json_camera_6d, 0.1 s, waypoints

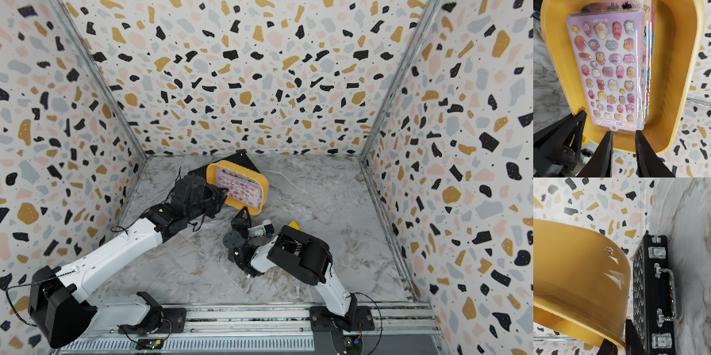R -81 125 876, 9 -74 66, 3 67 74, 6. L -142 53 782, 44 -23 87, 27 -89 -37, 23. Camera 880, 1 -64 -77
{"right": {"position": [-0.081, 0.125, 0.876], "rotation": [0.995, 0.051, -0.083, 0.028, 0.667, 0.745], "gripper": 0.006}, "left": {"position": [-0.142, 0.053, 0.782], "rotation": [-0.857, -0.401, 0.323, 0.275, -0.887, -0.372], "gripper": 0.023}}

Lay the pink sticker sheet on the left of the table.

{"right": {"position": [-0.081, 0.122, 0.871], "rotation": [0.997, 0.057, -0.059, 0.006, 0.667, 0.745], "gripper": 0.000}, "left": {"position": [-0.142, 0.041, 0.774], "rotation": [-0.861, -0.396, 0.320, 0.253, -0.878, -0.405], "gripper": 0.023}}
